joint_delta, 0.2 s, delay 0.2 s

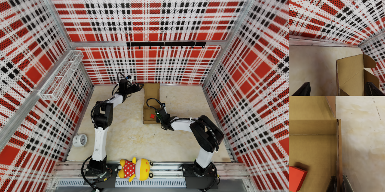R joints 38 104 51 2 25 27, 378 -105 38, 71 0 -71, 1 -100 0, 5. L joints -12 134 99 16 34 -35, 603 75 147, 64 -72 -28, -38 -61 70, 73. Camera -108 27 882, 63 1 -77, 0 -100 -1

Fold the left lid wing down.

R500500500500500500496 L491527537475486491501
